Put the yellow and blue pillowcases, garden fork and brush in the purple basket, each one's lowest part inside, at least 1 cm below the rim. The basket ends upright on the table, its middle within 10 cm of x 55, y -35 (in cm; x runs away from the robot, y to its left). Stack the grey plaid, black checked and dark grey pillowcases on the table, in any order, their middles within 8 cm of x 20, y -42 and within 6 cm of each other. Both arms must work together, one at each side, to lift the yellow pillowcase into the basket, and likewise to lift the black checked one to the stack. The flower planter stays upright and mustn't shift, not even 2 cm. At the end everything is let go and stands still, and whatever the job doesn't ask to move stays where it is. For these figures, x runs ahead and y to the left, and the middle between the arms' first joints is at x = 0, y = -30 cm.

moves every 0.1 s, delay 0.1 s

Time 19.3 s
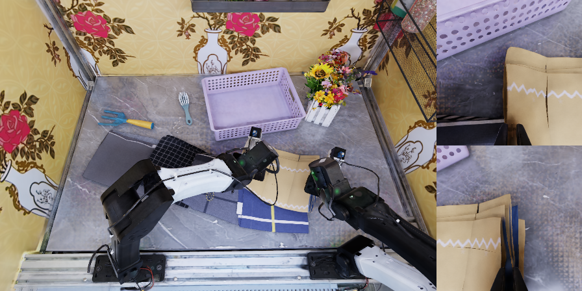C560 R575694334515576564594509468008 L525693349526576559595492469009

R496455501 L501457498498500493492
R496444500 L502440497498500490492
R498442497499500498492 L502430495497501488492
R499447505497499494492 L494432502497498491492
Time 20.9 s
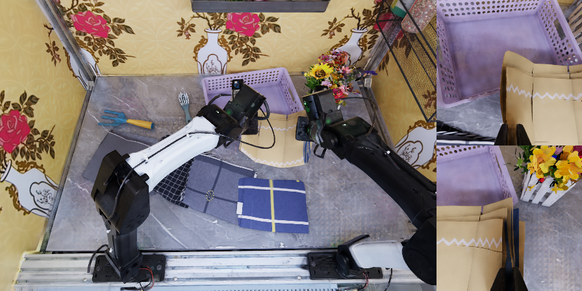C560 R564667366511577563599497487008 L516665371524574562597479488009

R494493533502495496492 L491499522499496499492
R494492535502495495492 L491498523499496499492
R492493544501494494492 L490496530500494498492
R495495533501496495492 L490498521499495499492
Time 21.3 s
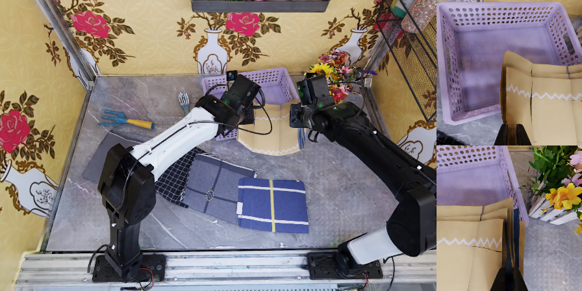C560 R561666377508576565600495493008 L513665379521574564597478493009

R496495532501495495492 L489500520499495499492
R496494534501495495492 L489500521499495499492
R494494544501494494492 L487499529499494499492
R498497532501497495492 L489500521499496500492
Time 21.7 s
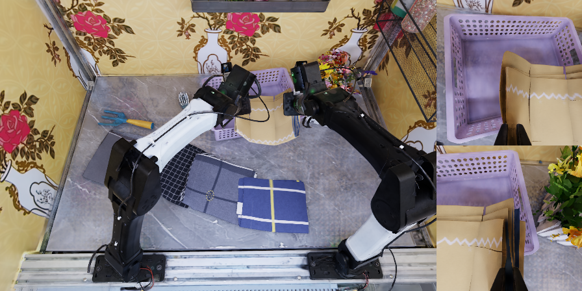C560 R557665388505575566600493501008 L511664387518573566597477499009

R499498530500497495492 L489502519498496500492
R498498532499496494492 L489502520498495500492
R496497543500495494492 L487500528499494499492
R499499531500497494492 L487502519498495500492
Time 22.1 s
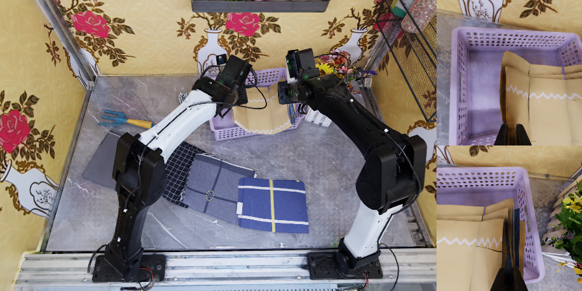C560 R553665399502575567599491507008 L508664396515572567597475505009

R502504529499498494492 L486507517497496501492
R501505531499497493492 L487508518497495502492
R499505535499497494492 L488506522498495501492
R502519531499498494492 L486516518497495501492
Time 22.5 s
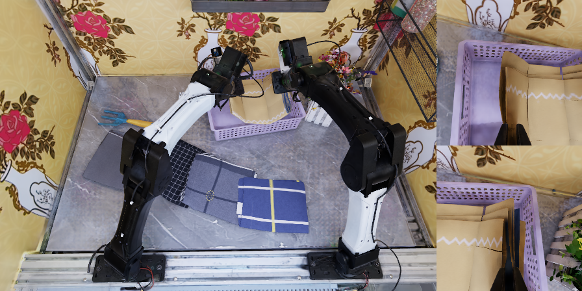C560 R550665410500574567598488513008 L505664404512572568596474510009

R505531523499499494492 L487525512496496502492
R507530516499500495492 L490523507497498502492
R507534512500501496492 L493526505498499502492
R508539509501502496492 L494529503
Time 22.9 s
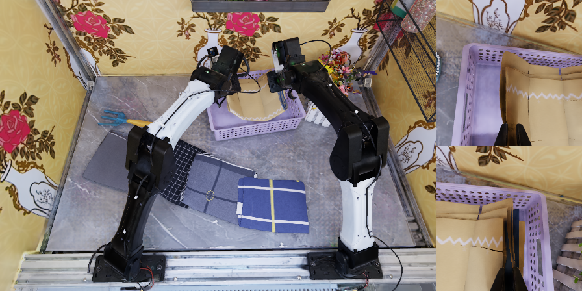C560 R548673416499575566597486518008 L503669408509574567596475515009

R509544508501503496492 L495532502
R509532509502503497492 L496521503
R510527510503503497492 L496514504
R512523511504503498492 L495512505503500499492
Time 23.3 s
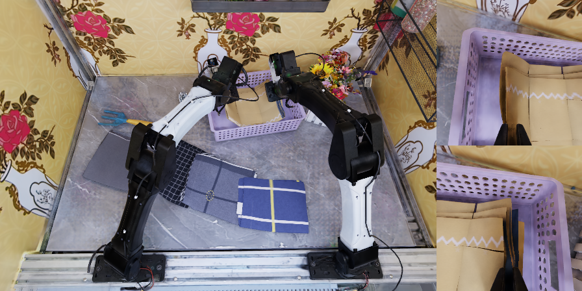C560 R548684416499577564597485519008 L502679407508576565596477516009

R513524509503503497492 L493517503
R513523509502504497492 L492511502
R512519510502504497492 L494506503503500499492
R512517508502504497492 L495502503503500499492
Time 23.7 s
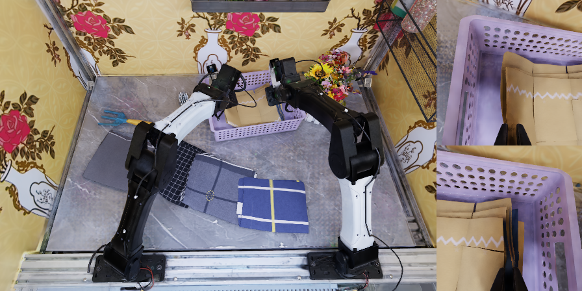C560 R549690417499576565597485519008 L501686408507576565596477516009

R512517507502504497492 L496499502503501499492
R512518506501503497492 L496500500
R511518505500503497492 L495502499
R511519504500503497492 L495501499
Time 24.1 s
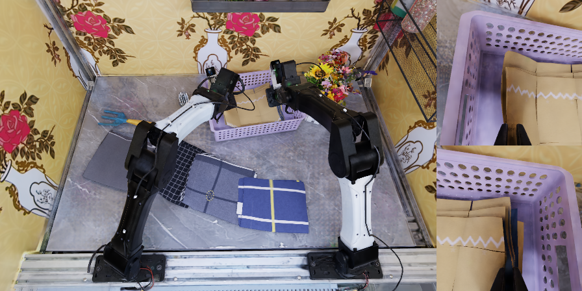C560 R551692418499574567597485518008 L500689408507575566596476517009

R510519504500503497492 L496498499
R509516503499503497520 L498495499501502500520
R508514503499502497520 L498493499501502500520
R508511504500503497516 L499493498501502500515
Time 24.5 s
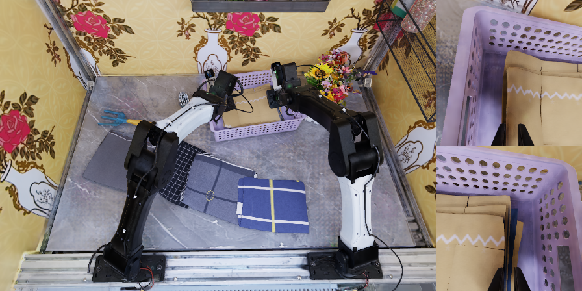C560 R551695417499575566597485519019 L498691409506574567595476518020

R509508506502504497500 L503496492498504500500
R509505508503505498500 L506498489497505500500
R509504508503506498500 L507500487496506500500
R509502509503506498500 L507500487496506500500
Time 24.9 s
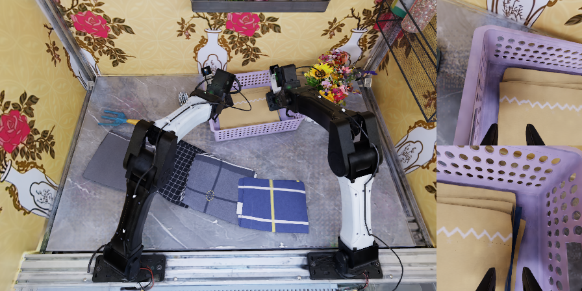C560 R551697416498577564597485521027 L497690411504572570595475519027

R508498509504505499500 L507500488496505500500
R505494508504504500500 L505498491497504500500
R503492507504503500500 L503499494498502500500
R501493505503502501500 L502501496
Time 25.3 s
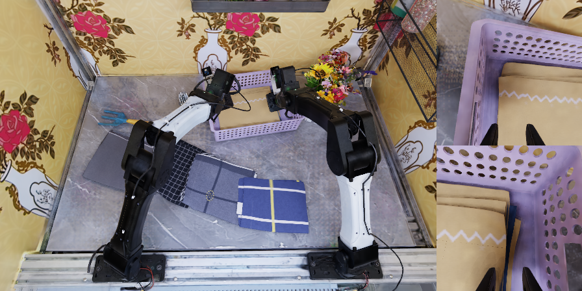C560 R553699418502576565597483518027 L497689410507573568595476517027

R500495503 L502503497
R499496502 L501503498
R500497501 L501502499
R500497500
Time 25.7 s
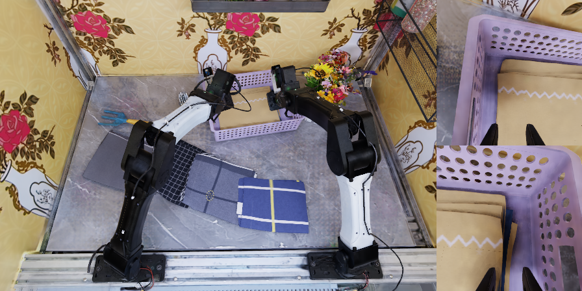C560 R553698418503575566597483516027 L498689409507574567596476516027

R499497500
R499497500
R499497500
R499497500
R499497500
R499497500
R499497500
R499498500
R499491500 L499493501
R499485500 L499485501
R499469499 L499464500
R500456497 L500442501
R501449488 L501435494501501499500
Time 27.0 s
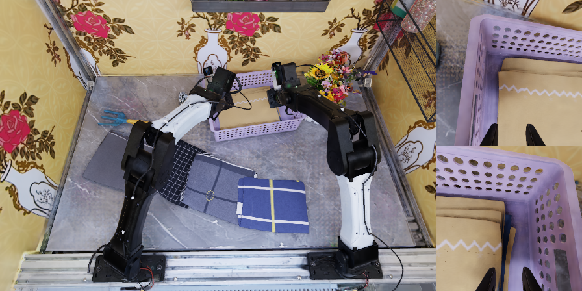C560 R553694420502574567597483516027 L498686408507575566596477516027

R503447479498501500500 L500439484
R505461464497501501500 L501465468496503502500
R505476455496502502500 L504485458494504503500
R505492455495502502500 L504499460494503503500
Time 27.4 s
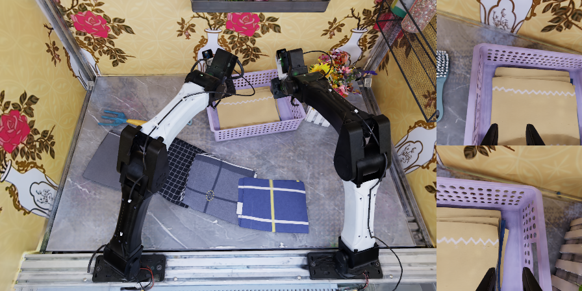C560 R554678415502573568598484514027 L499668404509574567596476514028

R505503455494503502500 L504510460494503503500
R502507455495503503500 L503514462495502503500
R501507451496503503500 L503515460496502502500
R498501464499502503500 L504505473
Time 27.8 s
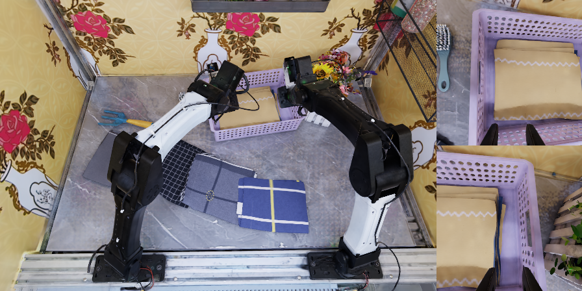C560 R557678402503577564598487512027 L501672390509580560598481511028

R498496467501502503500 L505501475501501499500
R500497466501502503500 L506501475501501499500
R502502456499503503500 L506507467500502500500
R501501466499502503500 L506504475
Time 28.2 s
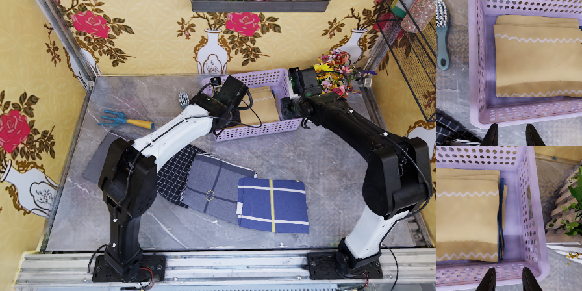C560 R558677390502577563599490510027 L503676378509582557598483508028

R500500467500503503500 L506505474500501500500
R501502464500503503500 L505506474500501500500
R502506454498503503500 L504509466499501500500
R502503465499502502500 L505506474
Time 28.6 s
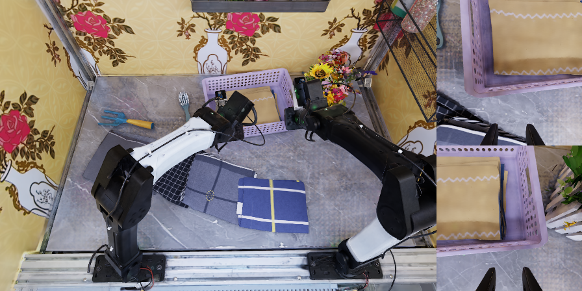C560 R559677379500578563600494507027 L505679368510584554599485504028

R503502466499503502505 L505506474500501500505
R504506462498503502505 L505507473500501500505
R505509452496503502500 L504511465498501501500
R505507462497503501500 L504507473
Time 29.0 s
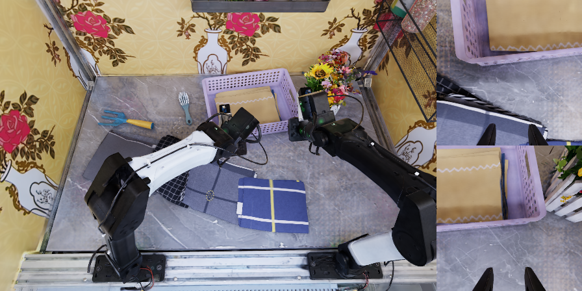C560 R559676369498577564600498505031 L507683357511585551599486501032

R506507462496504500500 L504507473499500500500
R507511459495504500500 L502510471498500501500
R509514450494504500500 L502513465498501502500
R509512459495504499500 L503510472
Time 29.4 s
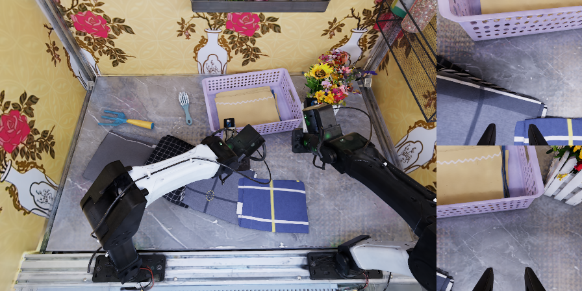C560 R560674358497577564600502503031 L509686346512587548599487498032

R509514459495504499500 L502509473498500501500
R510517457494504499500 L501510472498499501500
R511521450493504499500 L501512468498500502500
R512525450494505500500 L501512468498500502500
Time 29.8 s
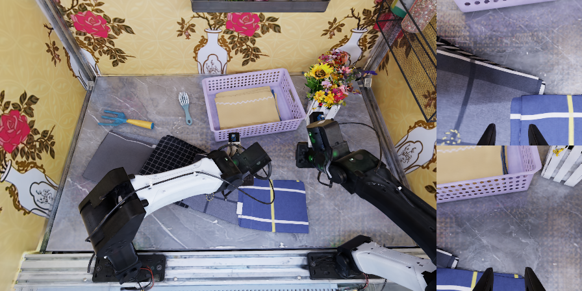C560 R561675347495577563600505502031 L512689335513588545599488494032

R512531452494506499500 L500511474498500502500
R513536454493506499500 L498509480498499502500
R512538458494506498500 L496507485
R512537464495506498500 L496506489
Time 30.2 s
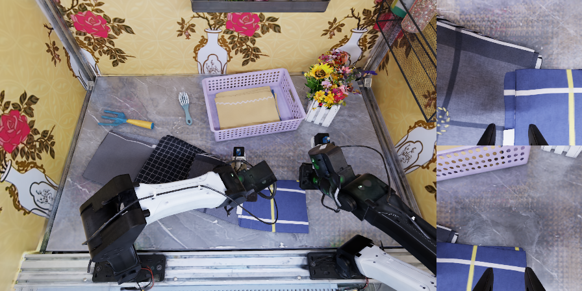C560 R562681333494578562600509499031 L514693326514589543599489491032

R512535469496505498500 L495505492500498502500
R513531475496506498500 L494504495500498502500
R512526479497505497500 L494504496
R511523482497504497500 L494504497
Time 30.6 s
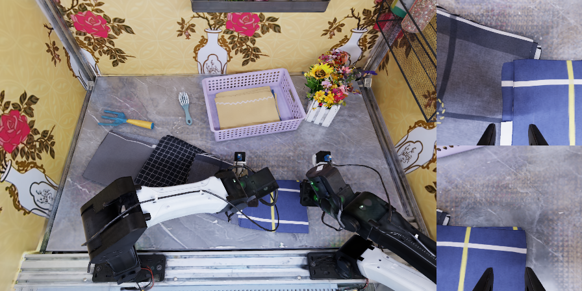C560 R562689325493579560599512497031 L514694323514590542599489492032

R511521484497504496500 L495503497
R511519486497503496500 L495503498
R511518487497503495500 L495503498
R511518488497503495500 L495503498
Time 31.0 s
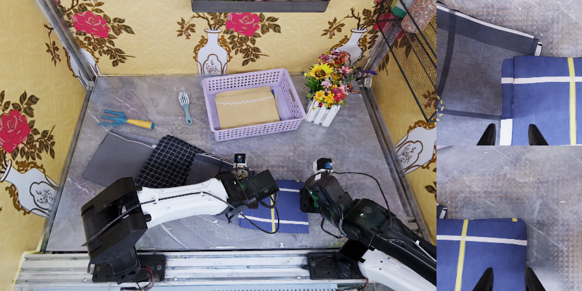C560 R562692321492580560599514495031 L514694322513590541599489492032

R511518487497502495500 L495502499
R511518488497502495500 L495502499
R511516489498502494500 L495502500
R511514491498502494500 L495502500
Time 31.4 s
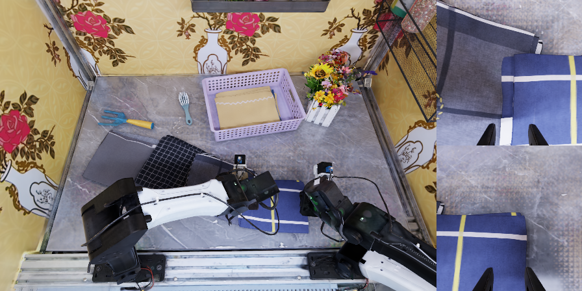C560 R563693320492580560599515494031 L514695321513590541599489492032

R511512493498502494500 L495502500
R512512494498502494500 L495502500
R512512494497501494500 L496501500
R511512494497501494500 L497500501
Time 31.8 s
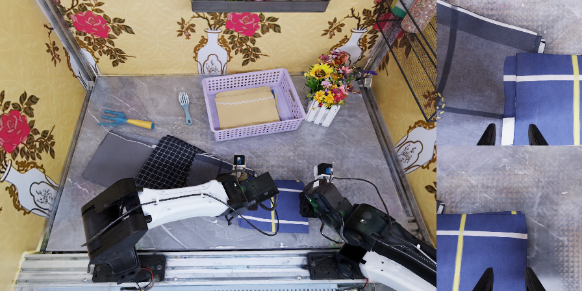C560 R563694319492579560599515493031 L514695321512590542599490493032

R510510495498501495500
R506506497499501496500
R504502499
hold
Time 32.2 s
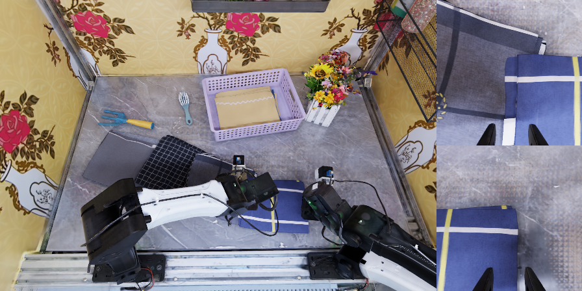C560 R565697318496581559599510492031 L513695321512590543599490493032

hold
hold
hold
R499505501 L500506499
R499510501 L500511499
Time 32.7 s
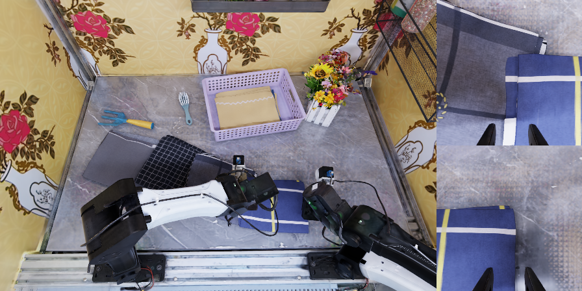C560 R566697318497581559599509492031 L513695321512590542599491493032

R498521503500498501500 L502522499
R497529505 L506530500500499500500
R495527506502498502500 L508533500
R492521506503498504500 L508533500
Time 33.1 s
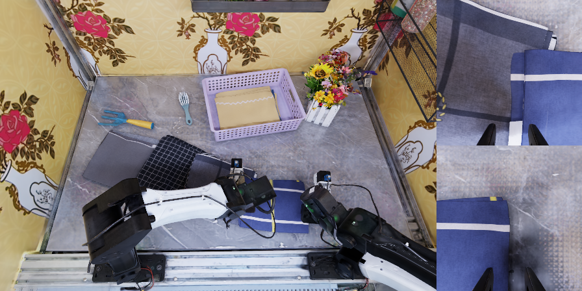C560 R568705316500583556599505491031 L512700321510590542599492494032

R489511507504498506500 L507525501
R491509504503498505500 L508518502
R495508500500498502468 L508512502501500498468
R497508497498498501468 L506511501500500499468
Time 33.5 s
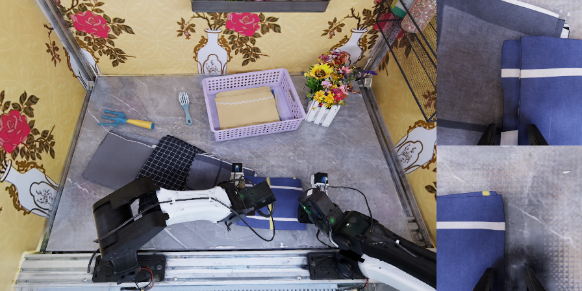C560 R565708319497580560599510492022 L513706321510590542599491494022

R501509494497498499488 L503511500499500500488
R502509493497498499491 L501511500499500501492
R502509493496498499491 L501511500499500501492
R502509493496499499491 L501510500499500501492
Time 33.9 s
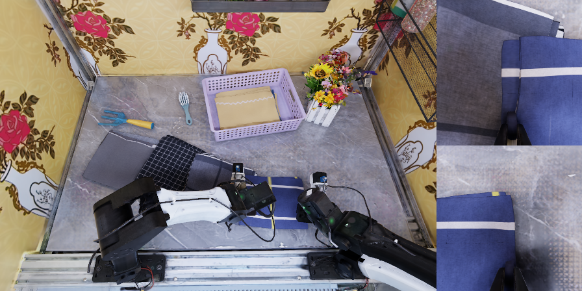C560 R565708320496579561599511492009 L514706321512590543599490494009

R501502494496499499491 L503503500
R499495494496499499491 L504495500
R496480495496498499491 L507480499
R493466497497499500491 L509466499
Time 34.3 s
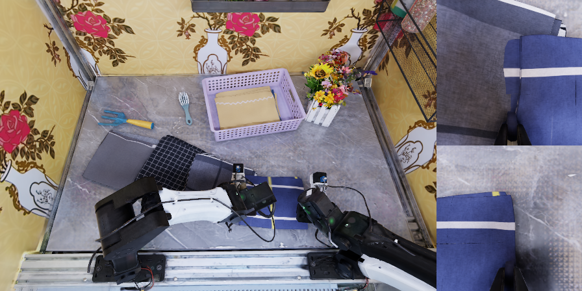C560 R565708319497580561599510493009 L514706321511590542599491493009

R491463500 L509462501
R490464502 L509462503
R492476501 L507470503501499497492
R494484501 L506476502501499496492
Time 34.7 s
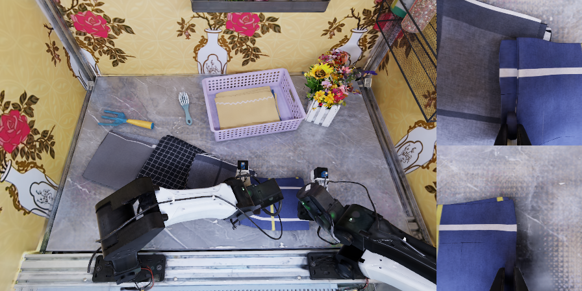C560 R564700319499581558599508492009 L515700320508591541600494493009

R495489500 L505480502502499496492
R494489502501498502491 L506480503502499495492
R493488503502498503491 L507480504502498494492
R492488504502498503491 L507480504502498494492
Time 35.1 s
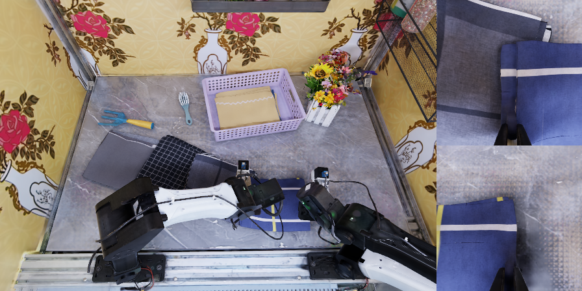C560 R565699318500582557599506492009 L515700319507591540600496492009

R493489503502498503491 L507482505502498495492
R494493502 L504488504502499497492
R497497500 L501495503
L499500502
